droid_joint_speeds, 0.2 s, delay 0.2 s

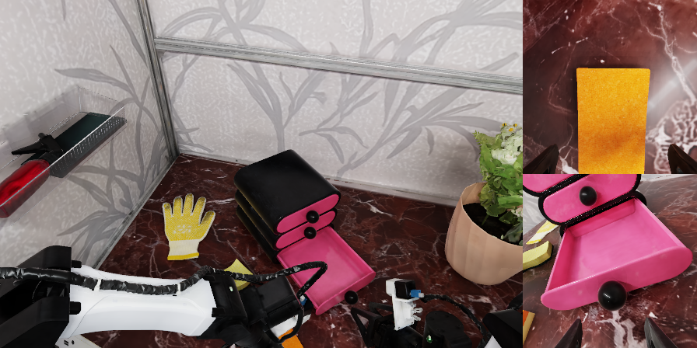R joints 26 109 15 73 -21 14, 299 -91 45, 62 71 -34, 61 -71 -36, 51. L joints -54 78 40 -34 -3 -7, 166 90 56, 23 -22 -95, -72 -69 -1, 87. Camera -110 29 760, 72 20 -66, 27 -96 0

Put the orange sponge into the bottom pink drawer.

[0.00, 0.00, 0.00, 0.00, 0.00, 0.00, 0.45, 0.00, 0.10, -0.09, 0.18, 0.00, -0.01, 0.06]
